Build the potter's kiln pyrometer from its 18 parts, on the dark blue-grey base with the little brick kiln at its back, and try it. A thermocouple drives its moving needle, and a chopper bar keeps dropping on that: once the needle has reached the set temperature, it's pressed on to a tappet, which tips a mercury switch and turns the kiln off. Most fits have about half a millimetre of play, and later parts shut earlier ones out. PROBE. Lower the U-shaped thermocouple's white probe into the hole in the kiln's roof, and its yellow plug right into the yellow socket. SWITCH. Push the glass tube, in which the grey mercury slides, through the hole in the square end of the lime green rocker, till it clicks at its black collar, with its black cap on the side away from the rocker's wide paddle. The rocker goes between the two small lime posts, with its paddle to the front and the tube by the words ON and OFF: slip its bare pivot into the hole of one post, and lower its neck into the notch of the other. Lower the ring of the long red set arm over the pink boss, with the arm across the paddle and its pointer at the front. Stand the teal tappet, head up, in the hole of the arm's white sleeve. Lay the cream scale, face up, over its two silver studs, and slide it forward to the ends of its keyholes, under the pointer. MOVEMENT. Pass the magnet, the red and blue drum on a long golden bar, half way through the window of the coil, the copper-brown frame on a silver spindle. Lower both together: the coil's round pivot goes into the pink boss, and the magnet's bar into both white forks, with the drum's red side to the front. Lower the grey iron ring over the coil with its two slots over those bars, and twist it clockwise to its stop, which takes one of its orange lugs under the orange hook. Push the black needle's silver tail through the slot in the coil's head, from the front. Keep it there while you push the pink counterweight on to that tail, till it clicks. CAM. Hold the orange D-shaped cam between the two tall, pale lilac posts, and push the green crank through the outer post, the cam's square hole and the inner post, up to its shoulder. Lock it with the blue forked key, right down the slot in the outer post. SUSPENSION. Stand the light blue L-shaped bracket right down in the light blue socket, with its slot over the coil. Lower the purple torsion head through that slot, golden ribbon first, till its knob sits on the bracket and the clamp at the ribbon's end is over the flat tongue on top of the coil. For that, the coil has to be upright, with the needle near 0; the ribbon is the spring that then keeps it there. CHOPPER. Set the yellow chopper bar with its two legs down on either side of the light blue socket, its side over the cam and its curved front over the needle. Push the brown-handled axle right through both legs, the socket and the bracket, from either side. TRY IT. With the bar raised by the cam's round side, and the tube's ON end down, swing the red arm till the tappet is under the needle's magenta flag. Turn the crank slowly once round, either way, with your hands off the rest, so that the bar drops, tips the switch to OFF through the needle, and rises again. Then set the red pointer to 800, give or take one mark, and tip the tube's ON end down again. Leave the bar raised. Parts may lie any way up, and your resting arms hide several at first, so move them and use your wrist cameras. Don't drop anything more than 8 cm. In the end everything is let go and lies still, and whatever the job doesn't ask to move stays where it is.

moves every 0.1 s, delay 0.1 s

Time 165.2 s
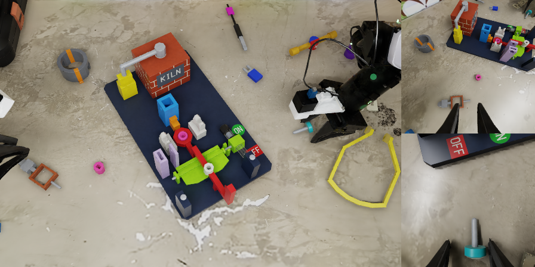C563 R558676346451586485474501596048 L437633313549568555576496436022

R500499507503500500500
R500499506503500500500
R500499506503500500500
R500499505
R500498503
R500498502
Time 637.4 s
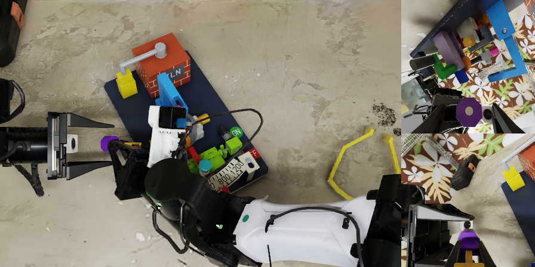C563 R470647321435528571566567534022 L468646320594527518496454589056

hold
L500501500500500501460
L500501500500500501460
L500501500500500501462
L500501501500500501474
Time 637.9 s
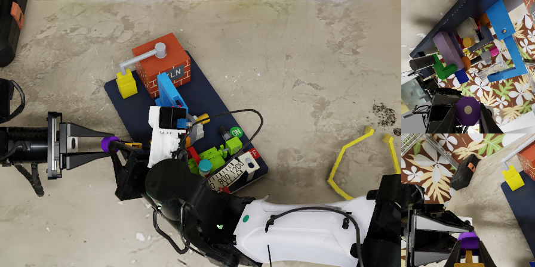C563 R470647321435528571566567534022 L468646320594527518496454589026

L500501501500500501475
L500501501500500501475
hold
hold
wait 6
R500500500500500500514 L500500501
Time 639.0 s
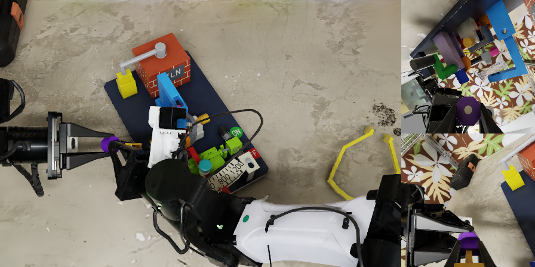C563 R470647321435528571566567534022 L468646320594528518497454589026

R500501500500500499514
R509498492500500499512
R518495484499501498500 L500497499500501498490
R526489474499501497500 L501496499500501497490
R526482469500500497500 L501496499500501497490
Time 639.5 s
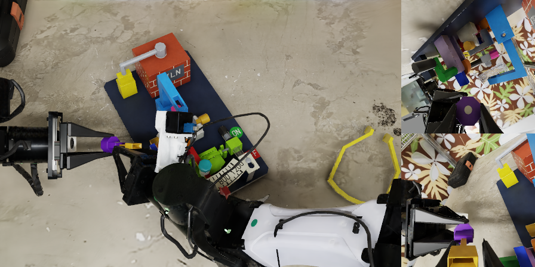C563 R474648318436530571568565534034 L468647320594530519497453588026

R523484471 L501497498499501497490
R523485492502498490500 L501497496498501497490
R523486512504497483500 L501498496497501497490
R518489517504496483500 L501499496497501497490
R521494521503496483500 L500485500497501498490
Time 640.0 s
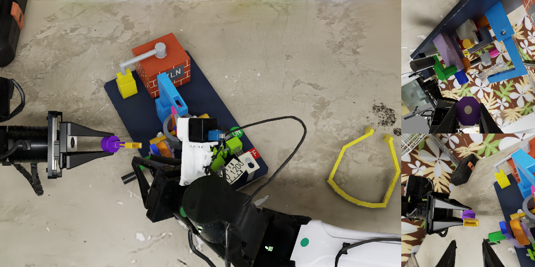C563 R484639313436532570571559538034 L468646320594529518497454589026

R522500519503495482500 L500470504497501498490
R524504519502495482500 L500461506
R528502520502495482500 L500456503
R530499519502494483500 L500454497497500500490
R531497518502493483500 L499452495
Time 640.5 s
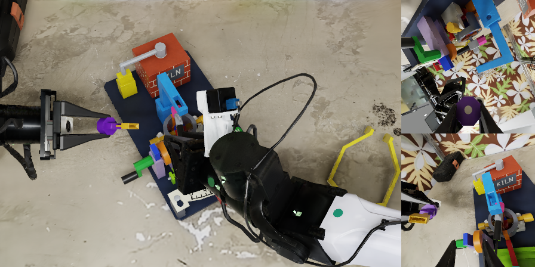C563 R496640322443544570581541541034 L468635324594528517497455589026

R533496516502492484500 L502458495498500506490
R534497513501492484500 L505468494497501511490
R535499511500491484500 L506476494497501515490
R536498508500491485500 L507489494497501518490
R537498505499490486500 L505499496498501520490
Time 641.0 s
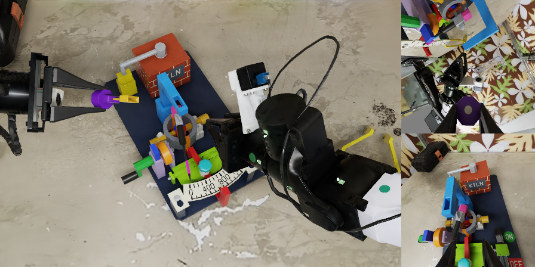C563 R513641330450554568586523545034 L470619325592535516502454589026

R537497503499490486500 L504507497498501522490
R537497499498489487500 L503511500499501522490
R537497496498489488500 L501515503499500523490
R537497494498489489500 L499517503500500523490
R536495490497488491500 L498517504501500523490
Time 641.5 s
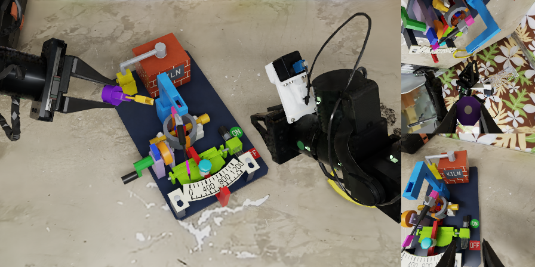C563 R532641333455563564586510550034 L474617325583554513516455588026

R536495487497488492500 L497516505503500523490
R534494485497488493500 L497516506503500522490
R532492480498487494500 L496515507504501523490
R531490477498487495500 L495515508505501523490
R529489475498487497500 L494514509505500523490
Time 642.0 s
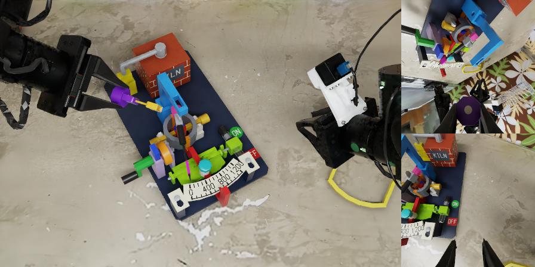C563 R548641330458569559583502556034 L476620326570570513528457586026

R527487472499487498500 L492513509506500523490
R525487468499487499500 L492512510507500523490
R520488468499487500500 L492511509507500522490
R519487474501491501500 L492509511509501524490
R519488479502495501500 L491507513510501527490
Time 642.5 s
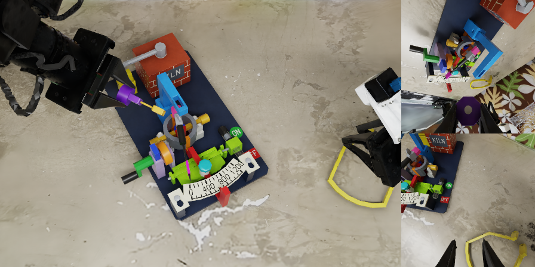C563 R565637321457570556578497563034 L477623329551584516542459581026

R510491486501496502500 L492505515512501529490
R501492491500496503500 L491504515513501530490
R494495495499495503500 L490503515514500530490
R493494497499496503500 L489501516515500530490
R494494498499497503500 L489497517516499530490
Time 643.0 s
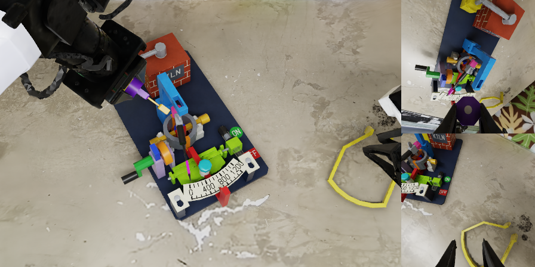C563 R570635318457570557577495563034 L479623332530592525556462574026

R495494499499498504500 L490493518517499529490
R496495500499499503500 L491490517518499529490
R497498500 L491487516518499529490
R498500500 L492484515519499529490
L493481515520499529490
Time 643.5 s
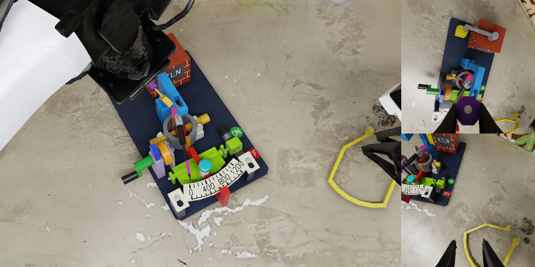C563 R569634317454569556576497565034 L482620335505591540569468564026

L494479513521499528490
L495476512522499528490
L498473511523499528490
L500470510524499527490
L502469507525499527490
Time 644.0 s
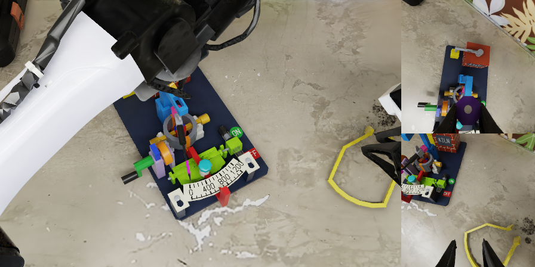C563 R569634317454569556576498565034 L487614338485579559580474555026

L503468505525498526490
L507471502524499525490
L511475501523499524490
L506496501515499521490
L500511504509498517490
